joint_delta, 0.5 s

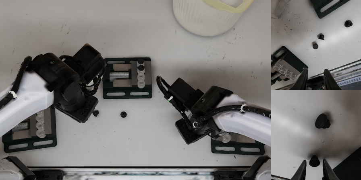R joints 47 84 40 -47 1 17, 144 -153 23, 0 -1 -100, 49 -87 1, 28. L joints -40 82 60 -68 0 -10, 180 153 114, 1 0 -100, -51 -86 -1, 28. Camera -34 3 878, 33 1 -94, 0 -100 -1

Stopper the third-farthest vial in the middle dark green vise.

R500496505492500501472 L500500500500500500501
